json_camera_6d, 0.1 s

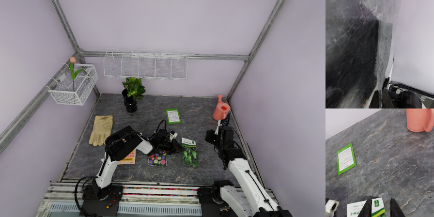R 279 146 815, -5 -22 97, 89 43 14, 24. L 128 259 868, 93 27 25, 36 -62 -70, 2. Camera 867, 2 -65 -76
{"right": {"position": [0.279, 0.146, 0.815], "rotation": [0.447, -0.878, -0.173, 0.893, 0.427, 0.143], "gripper": 0.024}, "left": {"position": [0.128, 0.259, 0.868], "rotation": [0.033, -0.741, 0.670, 0.362, -0.616, -0.699], "gripper": 0.002}}

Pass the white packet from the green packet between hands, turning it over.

{"right": {"position": [0.279, 0.146, 0.815], "rotation": [0.447, -0.877, -0.173, 0.893, 0.427, 0.143], "gripper": 0.024}, "left": {"position": [0.121, 0.262, 0.870], "rotation": [0.049, -0.749, 0.661, 0.474, -0.565, -0.675], "gripper": 0.015}}
